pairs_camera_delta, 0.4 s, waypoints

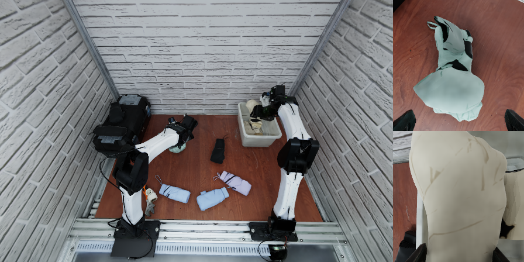R 351 -87 918, -20 14 97, 97 17 18, 61. L -105 44 903, -23 9 97, 88 -42 24, 94. Camera 861, -1 -62 -78

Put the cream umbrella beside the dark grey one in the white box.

R: position x=-7 y=-27 z=-23 rotation rx=+5.7 ry=-1.6 rz=-1.5 grip=-40 | L: position x=-9 y=+13 z=+9 rotation rx=-2.6 ry=-3.4 rz=+1.3 grip=+1
